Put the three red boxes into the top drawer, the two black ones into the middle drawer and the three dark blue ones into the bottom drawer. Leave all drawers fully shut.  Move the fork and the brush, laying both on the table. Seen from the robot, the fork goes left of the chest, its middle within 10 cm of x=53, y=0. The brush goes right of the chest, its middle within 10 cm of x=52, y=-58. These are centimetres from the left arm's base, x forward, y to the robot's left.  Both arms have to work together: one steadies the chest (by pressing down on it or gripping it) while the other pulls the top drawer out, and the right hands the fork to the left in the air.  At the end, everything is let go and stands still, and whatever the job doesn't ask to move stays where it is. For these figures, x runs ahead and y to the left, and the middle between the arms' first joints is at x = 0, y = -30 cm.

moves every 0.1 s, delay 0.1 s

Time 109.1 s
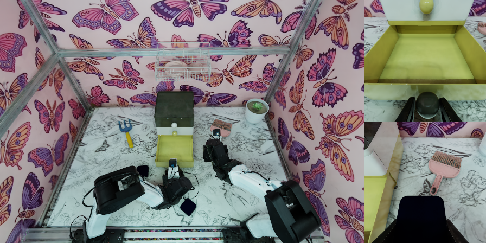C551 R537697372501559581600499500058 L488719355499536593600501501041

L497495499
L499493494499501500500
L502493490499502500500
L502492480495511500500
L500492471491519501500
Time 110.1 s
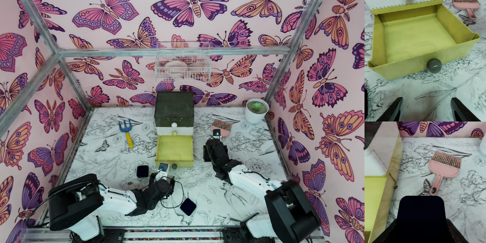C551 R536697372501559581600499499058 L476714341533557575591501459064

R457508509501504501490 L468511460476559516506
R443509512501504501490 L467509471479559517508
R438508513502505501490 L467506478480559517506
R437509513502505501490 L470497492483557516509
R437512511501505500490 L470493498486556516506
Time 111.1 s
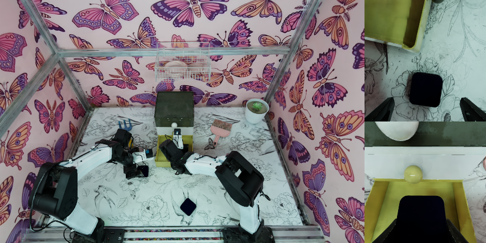C551 R492704379497558581600502502058 L448712351540591510520503402085

R496509499499503496490 L498497499498507499500
R500509498499503496490 L499499496498504498500
R500509499499502496490 L500499497498502498500
R500509499499502496490 L500499498498502498500
R499508499499502496490 L501498498498501498500
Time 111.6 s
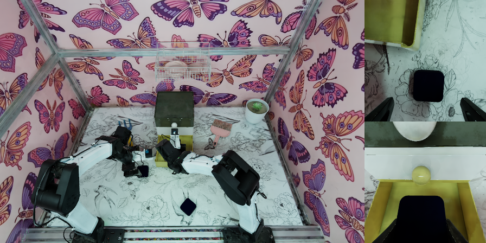C551 R490704379497558581600502502058 L447711352539592508513503401086

R500507498499502497490 L501498499498501497500
R500504498 L502498500499501497500
L503498500
L503498499
L503499499
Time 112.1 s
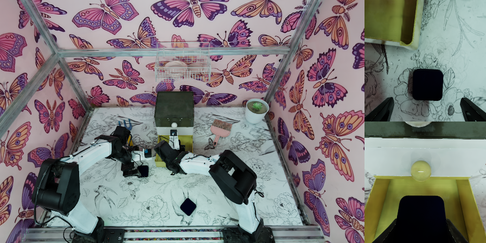C551 R489706378501559581600499500058 L447711352540591506512501401086

L502499500
hold
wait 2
R498502505501500502490 L502508501501501500500
R496504510503501503490 L503516501503502499500
R495514517503500503490 L507528500503504499500
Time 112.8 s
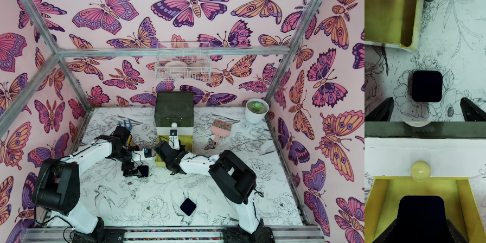C551 R489706379501559581600499500058 L447711352541591506512501401086

R495521523502498503490 L509537498503506499500
R497525527502498503490 L509539498501504500500
R499526529501498502490 L508535498501502500500
R498520526502498502490 L506526498500500500500
R496515521502497502490 L503520496
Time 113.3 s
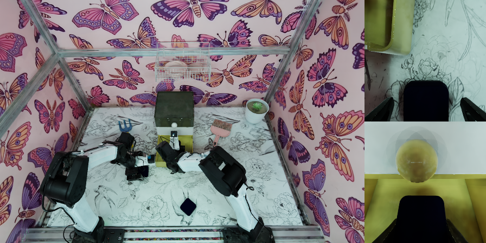C551 R490719386503559580600498498058 L449724351541591504508501400086

R496508515501497503490 L502513496499499500500
R497504512501498503490 L502510494
R497500509501498502514 L502510494
R498500506501498502512 L501512494
R498500503500498501511 L501512493498499501460
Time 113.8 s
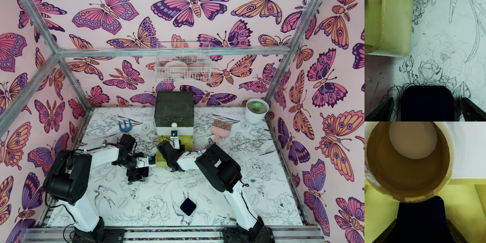C551 R489722389502559581600499498069 L450726351542591505508501400086

R499501502 L500512492498499501460
R501499494499499500500 L498512491497499502460
R503496486498500499500 L497511490497500503460
R504487479498500498500 L494503491496499503460
R506477472497501498500 L491494492496499503460
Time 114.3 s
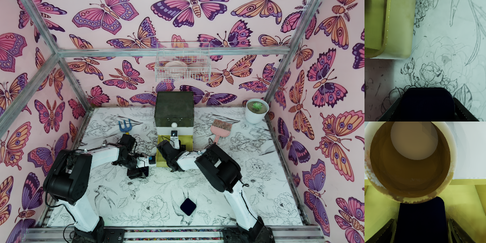C551 R489722389502559581600499498069 L450726352543590505508502400058

R504465465497498499500 L490482493495495504490
R504458462497496500500 L491470496496491504490
R508463451493490500500 L496460506498479503490
R511472442489484499500 L500455514500469503490
R516484430484477497505 L507457519500459503490
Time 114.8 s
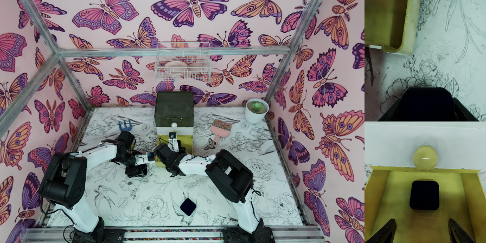C551 R490708373497562578600498505069 L450716352541591507521498402058

R518491423481472496505 L512461521500452502490
R520496418480469494507 L515465522500449502490
R521499417480468493500 L515466525501447502490
R521505417480468492505 L517469529502447501490
R522512417481468491500 L519473531503447501490
